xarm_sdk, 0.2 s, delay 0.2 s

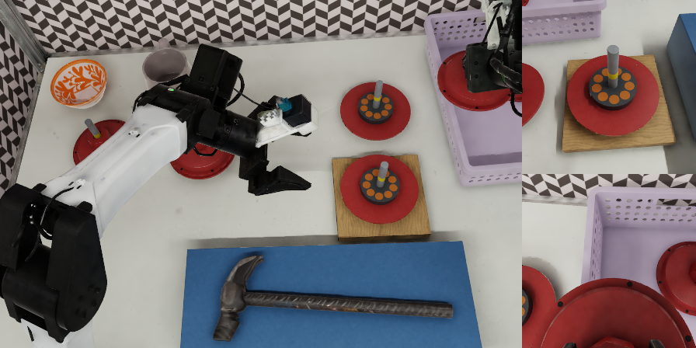R 547 -254 177, 69 10 -72, 16 -99 1, 38. L 391 21 148, 0 -81 -59, -100 -1 1, 91. Camera -3 -6 847, 46 11 -88, 6 -99 -10
right.set_servo_cartesian([546.7, -254.3, 176.5, 179.1, -44.1, 9.6])
right.set_gripper_position(344)
left.set_servo_cartesian([391.3, 20.9, 147.7, 178.6, -54.2, -88.3])
left.set_gripper_position(818)

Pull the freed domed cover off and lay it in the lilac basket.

right.set_servo_cartesian([584.6, -292.1, 169.5, 180.2, -44.9, 4.6])
right.set_gripper_position(0)
left.set_servo_cartesian([391.1, 19.1, 146.2, 178.8, -54.2, -88.5])
